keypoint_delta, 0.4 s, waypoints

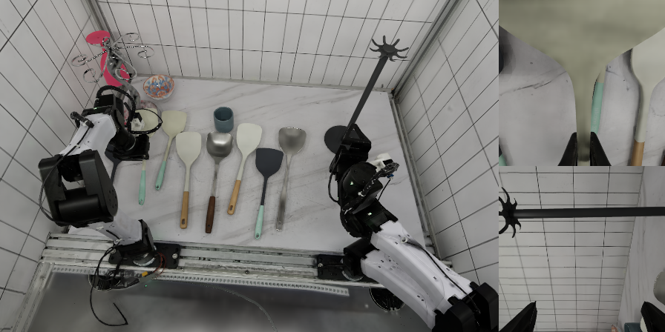R 284 621 461, 16 1 99, 1 100 -2, 92. L -316 775 492, 15 97 19, 99 -16 3, 10. Camera 867, 2 86 51, 100 -3 0

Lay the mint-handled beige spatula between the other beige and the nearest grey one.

R500500500500495500500504500 L489518498469509469488502472
